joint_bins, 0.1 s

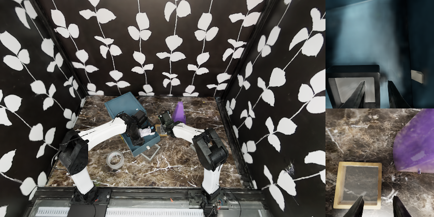R joints 34 107 66 -19 16 23, 396 -100 65, 56 4 -83, 9 -100 1, 44. L joints -38 103 79 -58 3 27, 275 72 103, 6 -14 -99, -91 -42 1, 34. Camera -124 -57 904, 64 -1 -77, 1 -100 2

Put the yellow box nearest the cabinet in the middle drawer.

129 132 124 136 128 129 118 128 127 129 126 128 128 95
